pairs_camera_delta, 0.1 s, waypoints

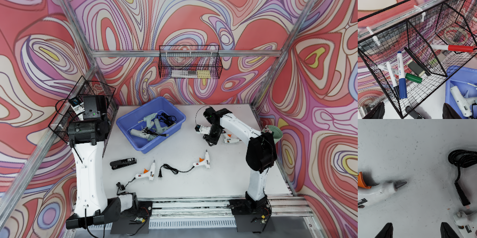R 203 136 899, 0 63 78, 44 -70 56, 51. L -365 21 606, -64 -1 77, 62 -60 51, 65. Camera 886, 0 -63 -77

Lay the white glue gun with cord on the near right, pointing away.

R: position x=+50 y=-39 z=+31 rotation rx=-0.4 ry=+13.4 rz=+15.6 grip=+1 | L: position x=+0 y=+0 z=+1 rotation rx=-0.1 ry=+0.2 rz=+0.0 grip=+1
